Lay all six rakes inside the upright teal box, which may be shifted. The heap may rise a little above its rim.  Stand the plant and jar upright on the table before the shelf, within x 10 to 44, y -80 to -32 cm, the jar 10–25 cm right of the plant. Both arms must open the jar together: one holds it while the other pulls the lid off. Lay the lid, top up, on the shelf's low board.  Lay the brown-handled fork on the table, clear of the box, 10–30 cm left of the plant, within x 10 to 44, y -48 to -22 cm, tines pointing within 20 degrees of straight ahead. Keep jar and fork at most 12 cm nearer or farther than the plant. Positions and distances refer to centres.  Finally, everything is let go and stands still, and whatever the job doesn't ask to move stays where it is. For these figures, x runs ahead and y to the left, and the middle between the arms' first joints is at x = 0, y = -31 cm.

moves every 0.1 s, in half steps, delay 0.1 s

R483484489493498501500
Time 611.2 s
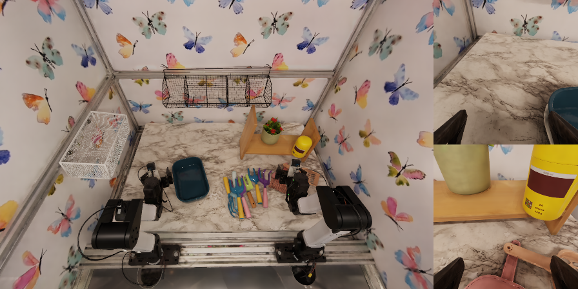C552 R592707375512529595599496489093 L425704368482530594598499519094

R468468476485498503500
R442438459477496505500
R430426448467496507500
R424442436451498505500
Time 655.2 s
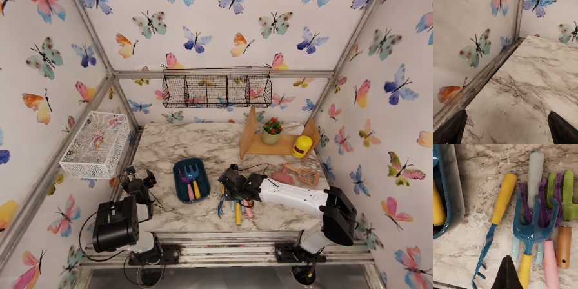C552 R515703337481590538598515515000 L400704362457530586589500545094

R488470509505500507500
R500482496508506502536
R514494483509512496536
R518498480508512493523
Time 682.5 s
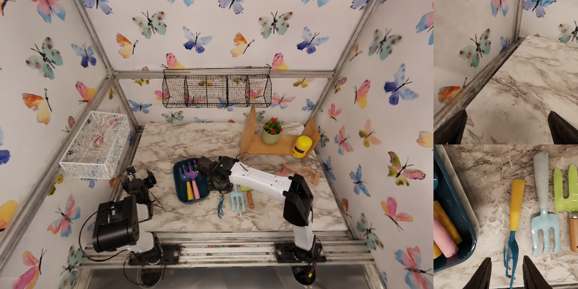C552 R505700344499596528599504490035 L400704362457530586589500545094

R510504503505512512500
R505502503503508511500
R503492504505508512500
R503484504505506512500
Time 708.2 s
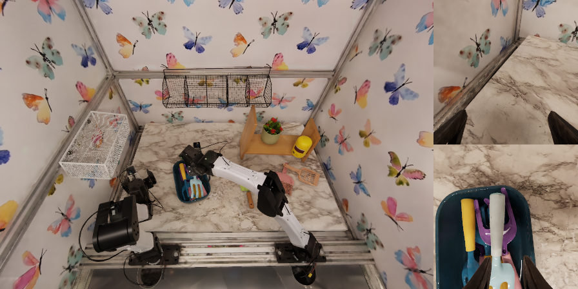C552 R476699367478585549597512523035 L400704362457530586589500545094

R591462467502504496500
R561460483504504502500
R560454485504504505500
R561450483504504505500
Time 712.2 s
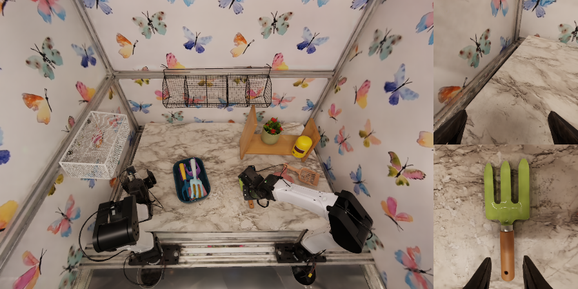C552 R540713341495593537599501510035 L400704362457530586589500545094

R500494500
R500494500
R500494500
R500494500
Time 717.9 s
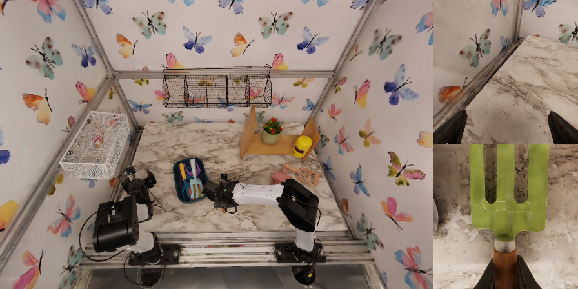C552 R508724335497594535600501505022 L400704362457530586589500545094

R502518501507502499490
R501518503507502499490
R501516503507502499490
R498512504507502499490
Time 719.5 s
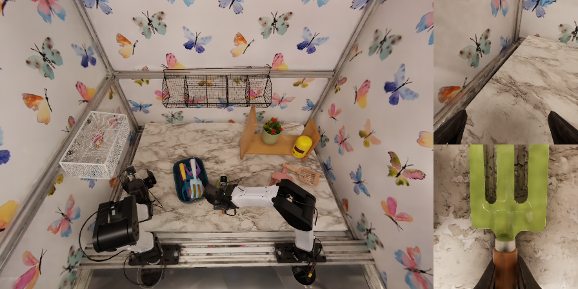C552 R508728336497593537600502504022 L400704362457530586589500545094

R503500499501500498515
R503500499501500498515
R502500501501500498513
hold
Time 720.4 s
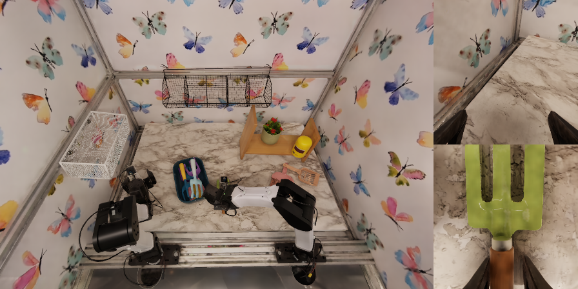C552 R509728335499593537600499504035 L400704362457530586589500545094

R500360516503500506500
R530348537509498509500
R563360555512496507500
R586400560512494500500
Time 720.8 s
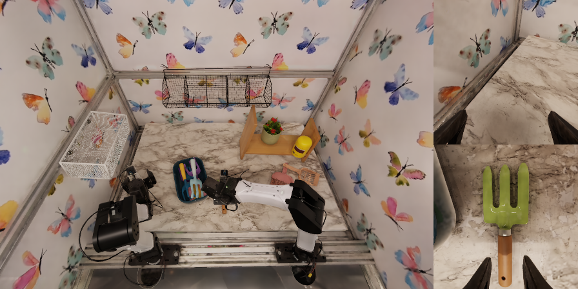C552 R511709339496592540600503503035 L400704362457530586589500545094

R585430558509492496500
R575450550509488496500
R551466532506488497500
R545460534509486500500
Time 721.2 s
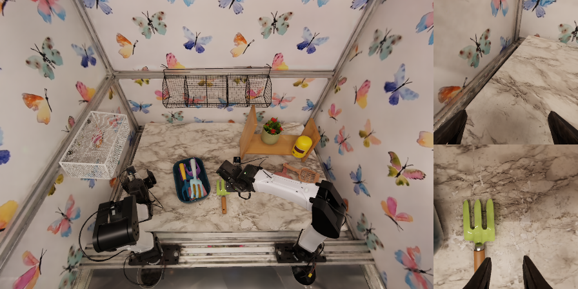C552 R524701348499590543600500503035 L400704362457530586589500545094

R548452542510488503500
R557446549511488504500
R542452541511490506500
R536454538510486507500
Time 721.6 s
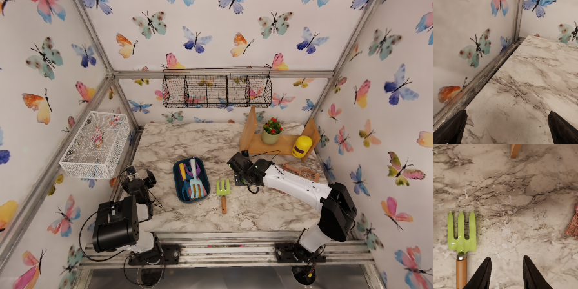C552 R534696355500589546600498503035 L400704362457530586589500545094

R537456541511484508500
R547450551513486509500
R533454543513488509500
R529452543513486509500
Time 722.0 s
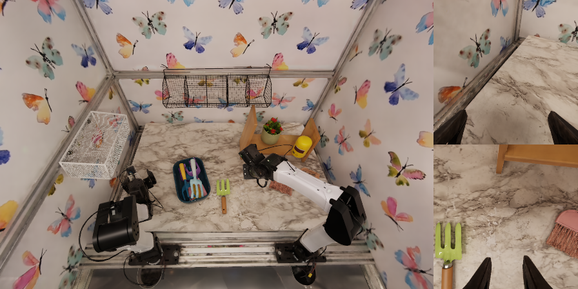C552 R542693360500588548600498505035 L400704362457530586589500545094

R530452549513484509500
R543444560515484510500
R530444553517486511500
R522436555520484513500
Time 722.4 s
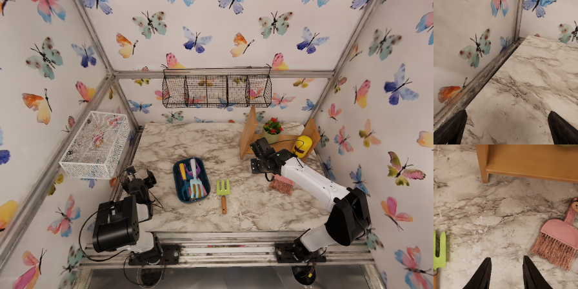C552 R551691366500588548600496507035 L400704362457530586589500545094

R524432561522482514500
R536428572525484513500
R527432563523486512500
R521436562523484512500
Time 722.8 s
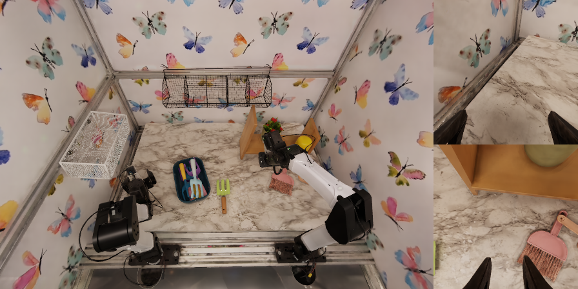C552 R559687373498586551600498508035 L400704362457530586589500545094

R524440565521482511500
R536440576522484510500
R527450567520486509500
R524454568519484508500
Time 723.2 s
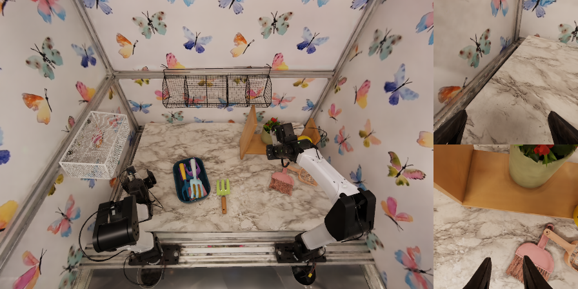C552 R567682380495583555599499510035 L400704362457530586589500545094

R526456569519484508500
R538448580521484507500
R531454565521486507500
R528452565521484507500
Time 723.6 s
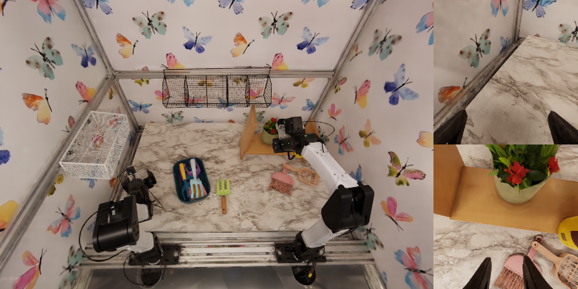C552 R574680388493582557599500512035 L400704362457530586589500545094

R531450569521484507500
R539444583523484508500
R534452564519486506500
R527456567519484506500
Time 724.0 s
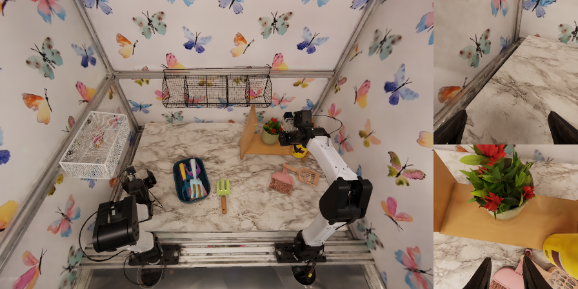C552 R583676398491579561599501513035 L400704362457530586589500545094

R522460573518484505500
R524460586518484505500
R520466568516486504500
R510472558513488505500
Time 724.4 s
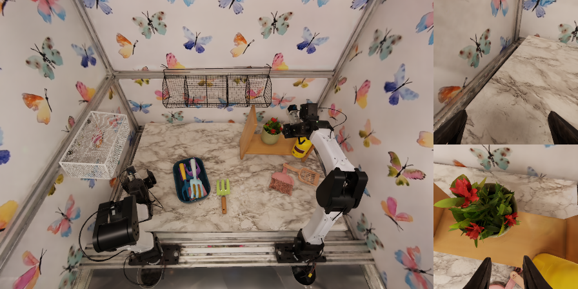C552 R587674407489576564599501516035 L400704362457530586589500545094

R497474551511488504500
R494474553511490504500
R495478547509490505500
R495480538509492505500
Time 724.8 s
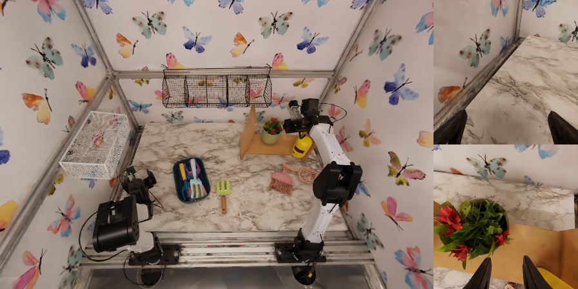C552 R589674415488575565599500517035 L400704362457530586589500545094

R495480534509492505500
R493480530509492505500
R494478531509492505500
R494478531510492503500
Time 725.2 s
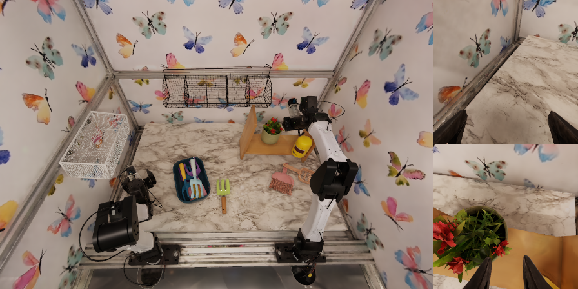C552 R589674418488576564598501517035 L400704362457530586589500545094

R495480529510492503500
R496480525509492505500
R494480519509492505500
R494478515509492505500
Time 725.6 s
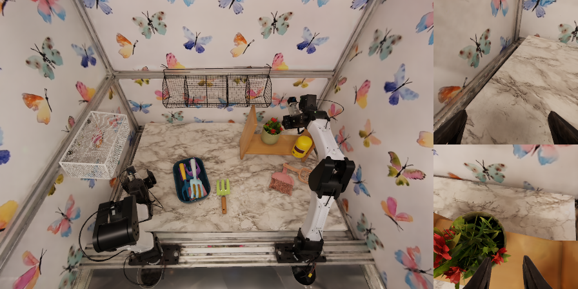C552 R589674421488576564598501517035 L400704362457530586589500545094

R493478512510492503500
R495478513511492504500
R494476515511492504500
R494478515511492504500
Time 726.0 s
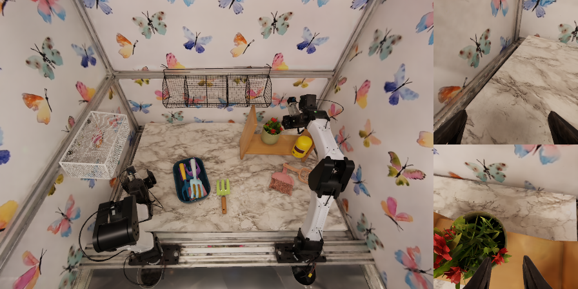C552 R589674421487576564598501518035 L400704362457530586589500545094

R495478513510494503500
R499486511508498502500
R503494506
R505500503
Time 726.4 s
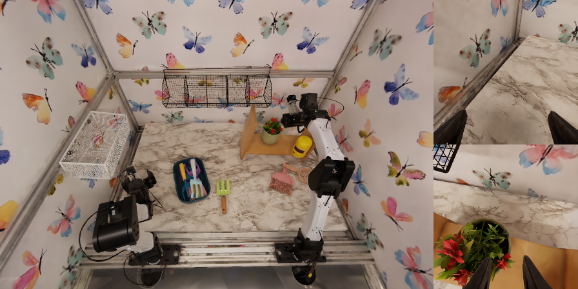C552 R587671423483572567598502522035 L400704362457530586589500545094

R504504500
R502506496
R499506497
R499506497
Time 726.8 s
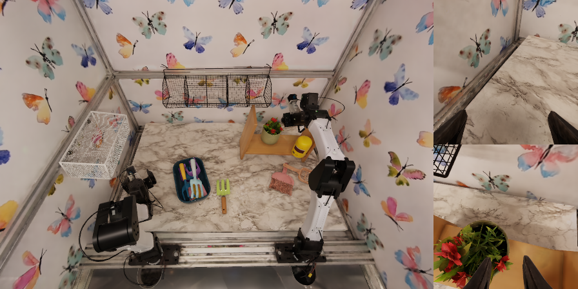C552 R588671423484572568598502521035 L400704362457530586589500545094

R500506496
R500506496
R500506496
hold
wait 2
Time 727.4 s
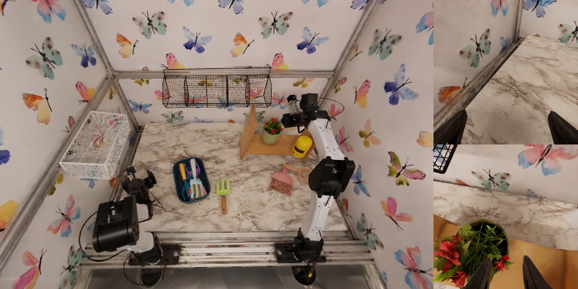C552 R588672423484572567598502521035 L400704362457530586589500545094

hold
R499512506498500499490
R500526513499500497490
R499540518501500498494
R500552525
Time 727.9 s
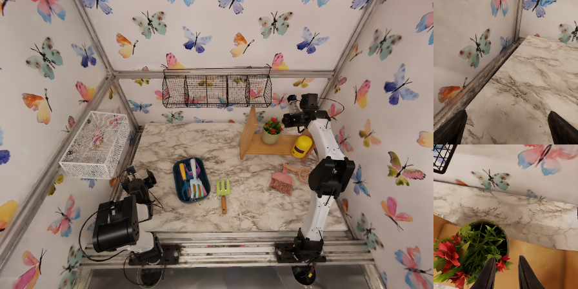C552 R588672423484572567598502521026 L400704362457530586589500545094

R501560528
R500556530
R499554527
R498548524
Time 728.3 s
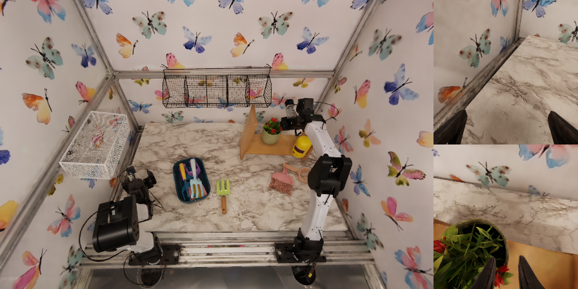C552 R588682425484573566598502521026 L400704362457530586589500545094

R498540524
R497528519
R496524516
R497524514
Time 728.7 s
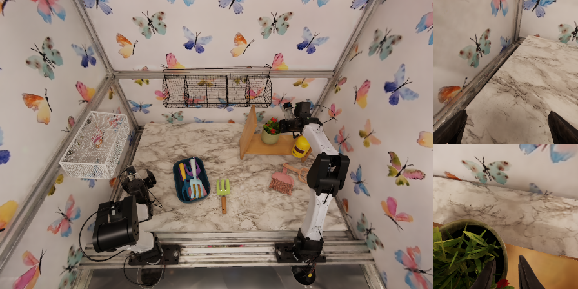C552 R588686427484572567598502521026 L400704362457530586589500545094

R495528513
R495532513
R494534511
R494534511
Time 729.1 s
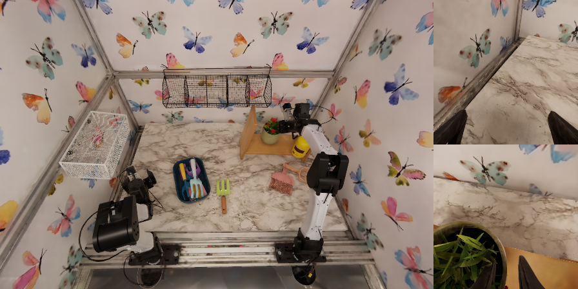C552 R588688428484572568598502521026 L400704362457530586589500545094

R495528509
R495520509
R493516508
R494514506
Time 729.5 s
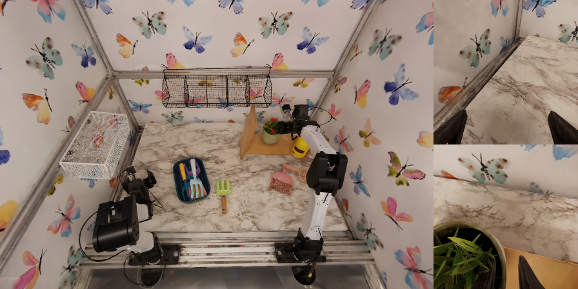C552 R588690429484572568598501521026 L400704362457530586589500545094

R494516506
R494516506
R494514503
R496512500
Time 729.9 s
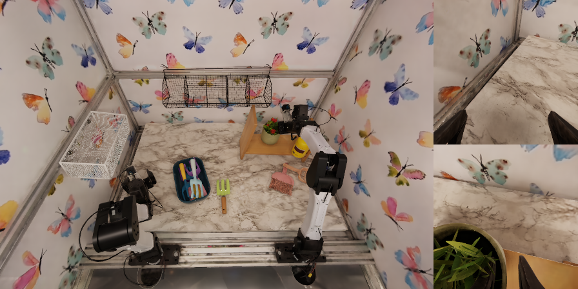C552 R588691429484571568598501521026 L400704362457530586589500545094

R501508498
R501506498
R501506498
R502506496
R502506496
R502506496
R501506498
R501504498
R501504498
R501502498
R501504498
R501502498
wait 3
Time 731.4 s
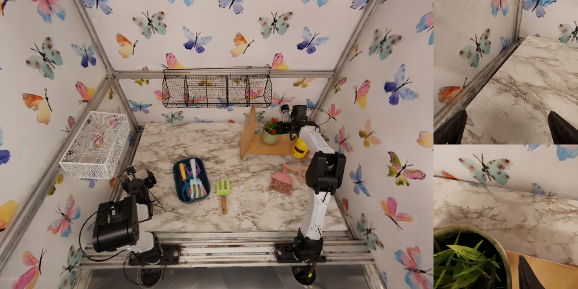C552 R587691430484571568598502521026 L400704362457530586589500545094

hold
hold
hold
R499502497497500501474
R499502497497500501474
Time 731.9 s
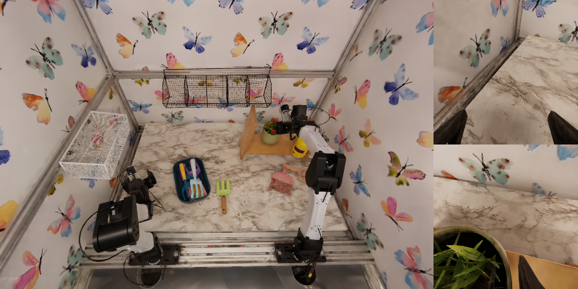C552 R587691430484572568598502521018 L400704362457530586589500545094

R501504498498500499490
R500504500500500500491
R500502500500500500491
R500478496
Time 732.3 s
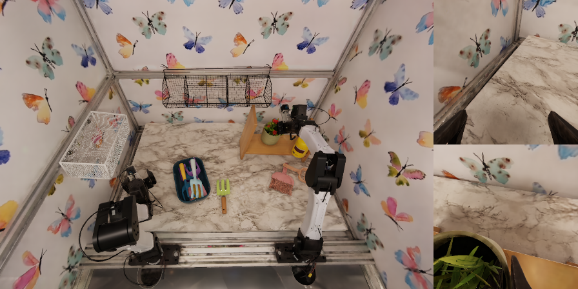C552 R587691429484572567598502521010 L400704362457530586589500545094

R500452491
R499438465
R497424443
R495422447509498500491
R494422428509498500491
